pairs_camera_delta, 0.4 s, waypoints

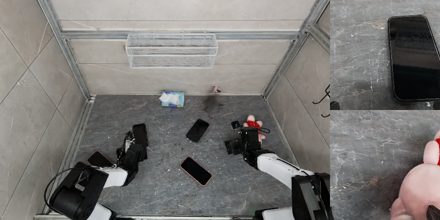R 366 154 936, 11 -11 99, 94 -31 -14, 91. L -166 194 949, -14 -26 95, 99 -12 12, 91. Camera 899, 0 -63 -77

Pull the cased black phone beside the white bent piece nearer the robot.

R: position x=-2 y=+0 z=-5 rotation rx=-11.7 ry=-2.6 rz=+8.1 | L: position x=+40 y=+0 z=+0 rotation rx=-0.9 ry=-0.5 rz=-1.9
